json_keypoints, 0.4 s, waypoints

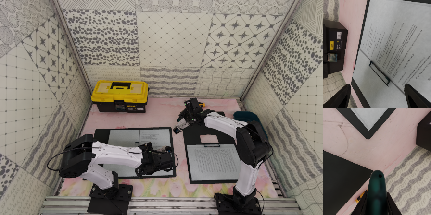R 414 -30 123, 56 30 -77, 39 73 57, 26. L 178 149 109, 71 15 -69, -60 -38 -70, 81. Camera -208 67 902, 66 4 -75, 8 -100 3
{"right": {"points": [347.3, -66.7, 215.9, 405.3, -47.1, 110.1, 423.3, -13.4, 136.4]}, "left": {"points": [93.4, 131.3, 191.9, 147.9, 129.7, 73.7, 208.8, 168.6, 144.6]}}

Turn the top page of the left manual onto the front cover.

{"right": {"points": [345.8, -68.8, 226.3, 411.5, -38.5, 130.0, 418.9, -24.1, 141.7]}, "left": {"points": [59.4, 85.0, 195.0, 120.3, 85.9, 79.7, 179.6, 117.7, 156.5]}}
